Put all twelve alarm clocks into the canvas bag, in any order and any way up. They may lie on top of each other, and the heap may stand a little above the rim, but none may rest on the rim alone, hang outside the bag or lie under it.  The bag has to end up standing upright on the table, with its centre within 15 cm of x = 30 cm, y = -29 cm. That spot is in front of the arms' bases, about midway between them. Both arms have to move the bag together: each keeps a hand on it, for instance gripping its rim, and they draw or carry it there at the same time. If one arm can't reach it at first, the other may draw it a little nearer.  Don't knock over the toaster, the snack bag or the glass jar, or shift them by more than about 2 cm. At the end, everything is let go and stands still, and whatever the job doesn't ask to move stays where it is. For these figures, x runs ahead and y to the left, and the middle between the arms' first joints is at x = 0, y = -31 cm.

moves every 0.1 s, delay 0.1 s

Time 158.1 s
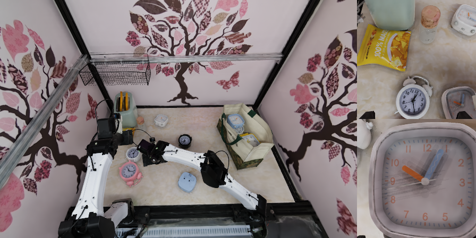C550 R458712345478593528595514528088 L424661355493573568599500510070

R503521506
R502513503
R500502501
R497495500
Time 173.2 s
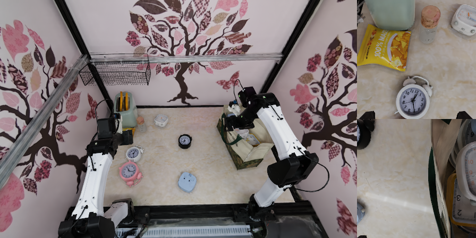C550 R562657363482597518596513525086 L424661355493573568599500510070

R469497515509513498500
R463503516509513497500
R467504515508510498500
R469509516507511498500
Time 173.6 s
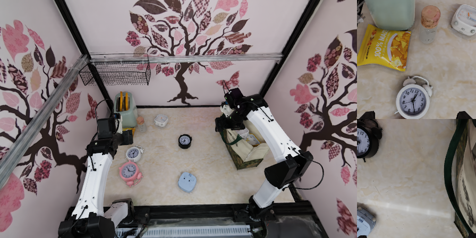C550 R551658363487597522598509518086 L424661355493573568599500510070

R470513517507512499500
R465518517507512498500
R469515515506510499500
R469517514506510499500
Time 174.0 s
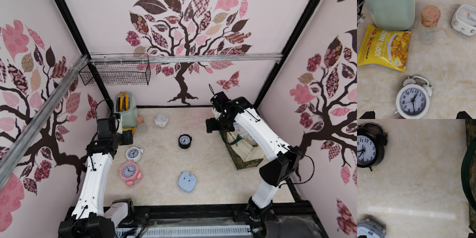C550 R541663364492597524599505511086 L424661355493573568599500510070

R469519515507511499500
R465522514507511499500
R469518512507509500500
R470520513506509500500
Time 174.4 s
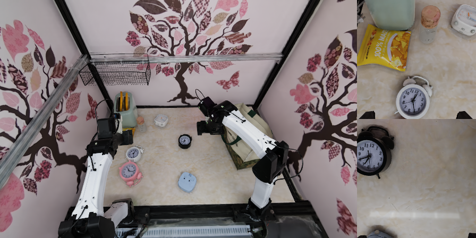C550 R532670365496597524600502505086 L424661355493573568599500510070

R470521514507510500500
R465524514507510500500
R469518512507508500500
R468516513508508501500
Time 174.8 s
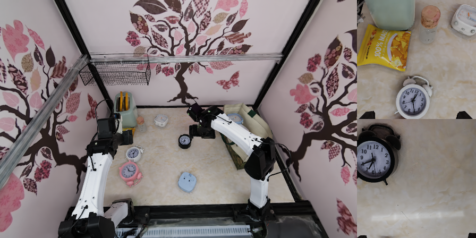C550 R524680365501597523600499499086 L424661355493573568599500510070

R467514515509509502500
R463516515510509502500
R468515513509508501500
R472514511508507501500
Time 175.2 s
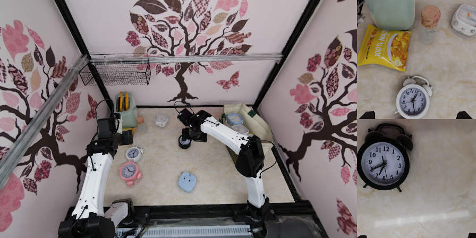C550 R515687366504597525600497493086 L424661355493573568599500510070

R476509512508507502500
R477507513508507502500
R479506511508506502500
R481506510507505502500
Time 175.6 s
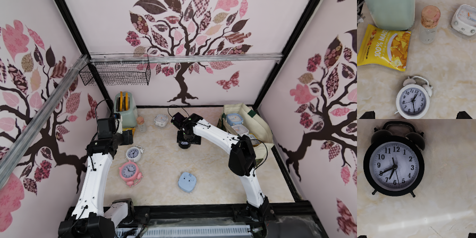C550 R510692366506596526599496488086 L424661355493573568599500510070

R484504508507504501500
R485502510507503502500
R486501509507503502500
R486501509507503502500
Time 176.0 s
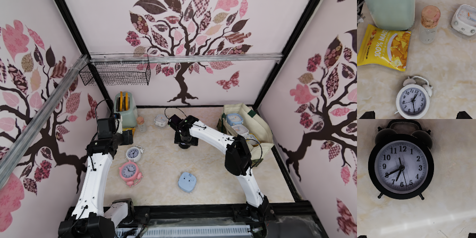C550 R507695366508596526599496486086 L424661355493573568599500510070

R485502509507503501500
R486501509507502501500
R489499508506502501500
R492497507506502501500
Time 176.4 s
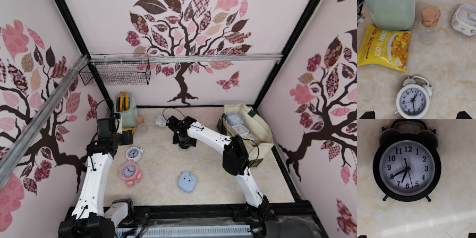C550 R505697366508596527599496484086 L424661355493573568599500510070

R493495508506502502500
R493496507506501501500
R493496507506501501500
R493496506505501501500
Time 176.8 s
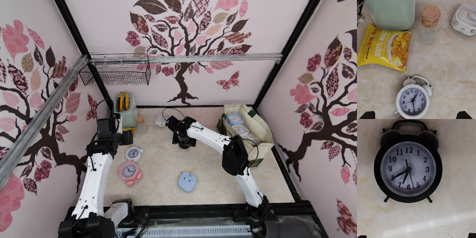C550 R504697367508596528599496483086 L424661355493573568599500510070

R495498505504500501500
R497499504
R500501502
hold
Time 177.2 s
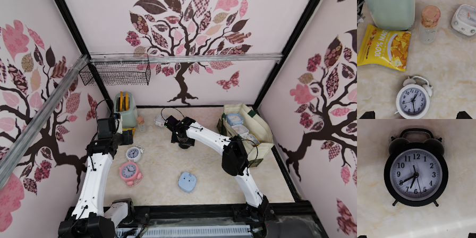C550 R502696368507594532599499483086 L424661355493573568599500510070

R501502499
R501502499
R502502498
R501502498
R502502498
R501502499
R501502499
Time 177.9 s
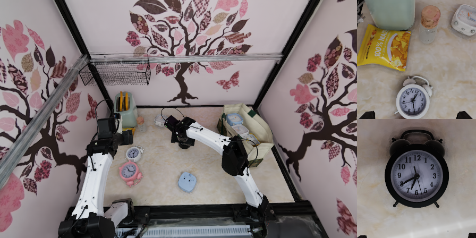C550 R502696369507594532599499483086 L424661355493573568599500510070

hold
hold
R500511497499501500500
R499522496
R500532500
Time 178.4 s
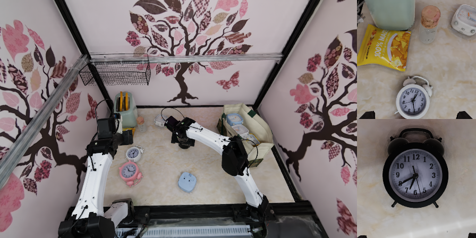C550 R503698368508595532598497483086 L424661355493573568599500510070

R497532505
R494522508502501503500
R495519511502501503500
R496517512502501503500
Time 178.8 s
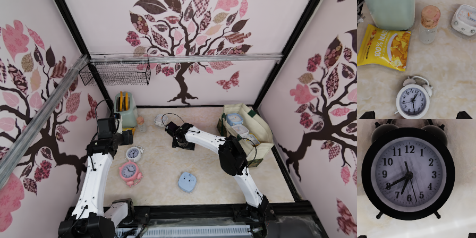C550 R504708367510595530598495483086 L424661355493573568599500510070

R498517511501501503500
R499513508
R501511508
R501509508
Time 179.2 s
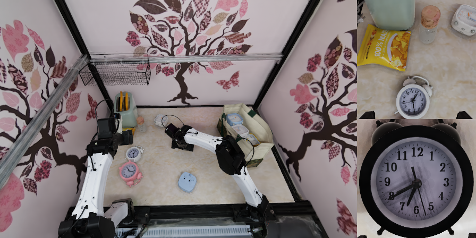C550 R502713369509595531598497483086 L424661355493573568599500510070

R501509508
R501511507
R501511506
R502511506
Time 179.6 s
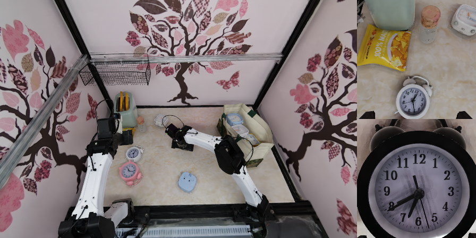C550 R502715370508594532598498482086 L424661355493573568599500510070

R502509506
R502506505
R501504504
R501502503
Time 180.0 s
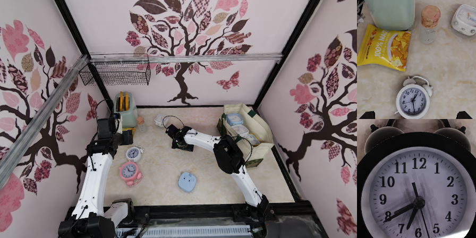C550 R503717371508594532598498482086 L424661355493573568599500510070

R501502502
R501502502
R501502502
R501502502
R501502502
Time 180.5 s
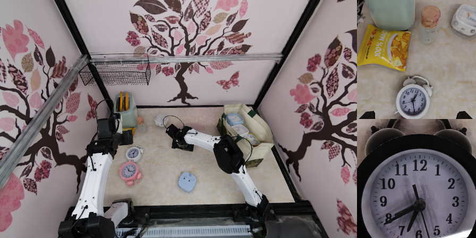C550 R503717372508595532598498482086 L424661355493573568599500510070

hold
hold
hold
hold
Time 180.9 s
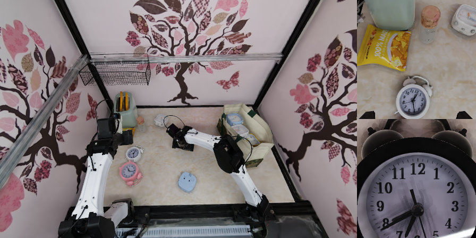C550 R503718372507595531598498482086 L424661355493573568599500510070

R500499500501500500460
R500499500501500500460
R500499500501500500472
R500499499500500499476
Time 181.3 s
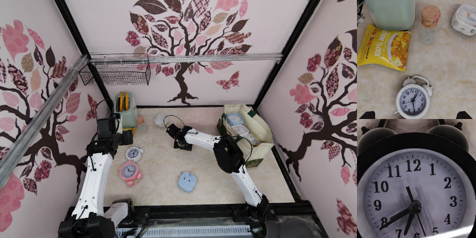C550 R503718372507595531598499482065 L424661355493573568599500510070

R500499499500500499476
R500499499500500499476
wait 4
R499488502
R498477504
R500461503
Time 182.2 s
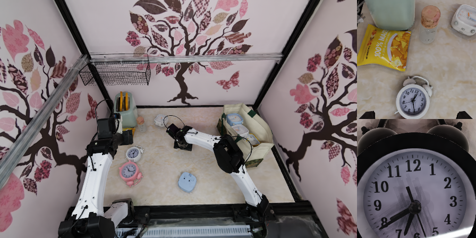C550 R503717372508595530598497482065 L424661355493573568599500510070

R503448501
R515438498502498501490
R524426498502496501490
R533415499504493502490
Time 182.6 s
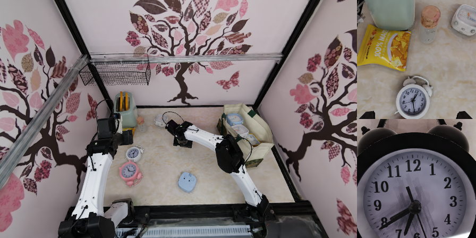C550 R504709372509595529598496483065 L424661355493573568599500510070

R526428502504495503490
R528430501504494504490
R531435498503492503490
R539432495502489503490
